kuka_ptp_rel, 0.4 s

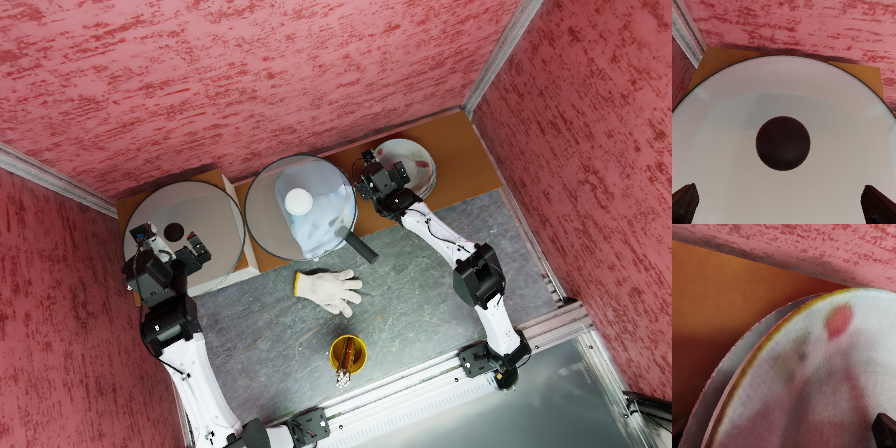R joints 17 140 116 -29 24 1, 601 -187 81, 66 -24 -71, 2 -94 34, 98. L joints 9 107 108 -39 1 0, 525 384 295, 77 11 -62, 15 -99 0, 99. Camera 250 77 1064, 25 -8 -97, -34 -94 -1

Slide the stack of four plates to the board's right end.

R: PTP_REL {A1 -4.55, A2 -2.98, A3 -5.99, A4 4.94, A5 -1.62, A6 -3.26}
